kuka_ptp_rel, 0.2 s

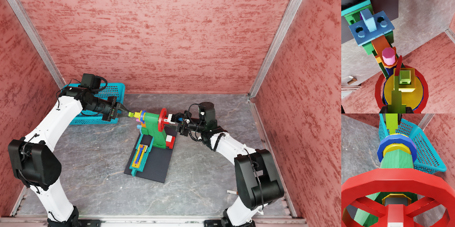R joints 16 93 56 16 -51 -47, 379 -62 211, 36 90 -25, 85 -20 49, 28. L joints -9 105 101 -59 45 -85, 396 114 238, 18 -75 -64, 84 -22 49, 16. Camera -123 -66 882, 63 -1 -78, 0 -100 1

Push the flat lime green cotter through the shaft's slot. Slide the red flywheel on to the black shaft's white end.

R: GRIP(22.1)
L: PTP_REL {A1 0.04, A2 -0.06, A3 0.23, A4 -0.44, A5 0.01, A6 -0.64}
L: GRIP(10.1)
